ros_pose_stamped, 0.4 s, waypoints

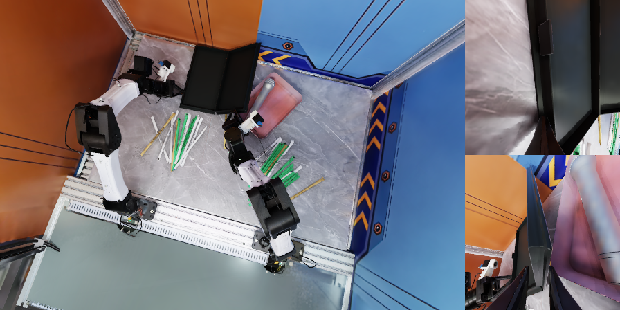R 465 -10 82, 90 27 -34, -12 -59 -80, 25. L 527 257 18, 35 -63 -70, -4 -75 66, 0. Camera 164 -76 900, 16 4 -99, 25 -97 0
right_pose: {position: {x: 0.4647, y: -0.0095, z: 0.0818}, orientation: {x: -0.765, y: 0.288, z: -0.460, w: 0.347}}
right_gripper: {position: 0.0254}
left_pose: {position: {x: 0.5273, y: 0.2572, z: 0.0177}, orientation: {x: 0.920, y: 0.041, z: 0.174, w: 0.349}}
left_gripper: {position: 0.0000}

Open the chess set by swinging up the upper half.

right_pose: {position: {x: 0.4320, y: -0.0131, z: 0.0896}, orientation: {x: -0.777, y: 0.284, z: -0.455, w: 0.330}}
right_gripper: {position: 0.0264}
left_pose: {position: {x: 0.5218, y: 0.2667, z: 0.0316}, orientation: {x: 0.927, y: 0.051, z: 0.157, w: 0.337}}
